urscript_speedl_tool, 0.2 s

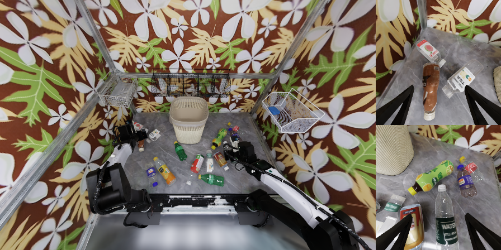R 289 676 339, -8 67 73, 97 -12 22, 96. L -351 663 451, -13 65 75, 96 -12 27, 96. Camera 797, 0 78 63, 100 0 0

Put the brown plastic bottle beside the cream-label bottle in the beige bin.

speedl(in_tool([-0.021, -0.068, -0.039, 0.23, -0.30, -0.12]), a=5) # right
rq_move(0) # right
speedl(in_tool([0.036, -0.052, 0.033, 0.00, -0.40, -0.07]), a=5) # left
rq_move(0) # left
